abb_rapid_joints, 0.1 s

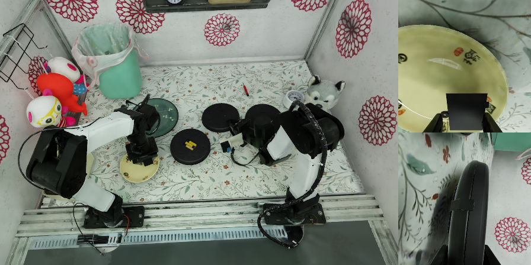R joints 21 108 21 62 -17 -96, 348 -120 42, 72 59 -36, 29 22 93, 32. L joints -25 86 49 -56 1 -47, 198 210 45, -5 2 -100, 36 -93 -3, 41. Camera -198 -1 832, 55 1 -84, -1 -100 -2
T_ROB_R: MoveAbsJ [20.6,107.8,21.2,62.0,-17.4,-96.0], vmax, fine, tool0;
T_ROB_R: g_MoveTo 31.7;
T_ROB_L: MoveAbsJ [-25.1,86.2,49.1,-56.5,0.6,-46.7], vmax, fine, tool0;
T_ROB_L: g_MoveTo 40.9;

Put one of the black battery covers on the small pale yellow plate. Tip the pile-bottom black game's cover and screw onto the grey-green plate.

T_ROB_R: g_MoveTo 0.0;
T_ROB_L: MoveAbsJ [-24.8,85.8,48.2,-53.8,0.1,-46.5], vmax, fine, tool0;
T_ROB_L: g_MoveTo 30.8;
